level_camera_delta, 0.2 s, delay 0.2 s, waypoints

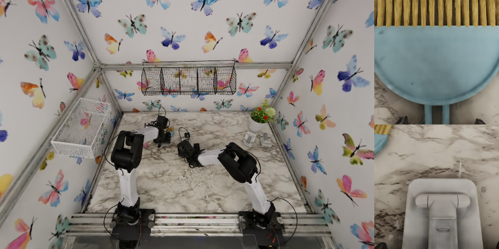R -10 861 546, -14 60 79, 98 0 17, 89. L -164 857 598, 3 92 40, 100 -2 -4, 55. Camera 881, -1 76 65, 100 2 0

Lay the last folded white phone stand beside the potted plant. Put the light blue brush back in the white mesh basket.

R501500503502500500501 L498509500499500502499
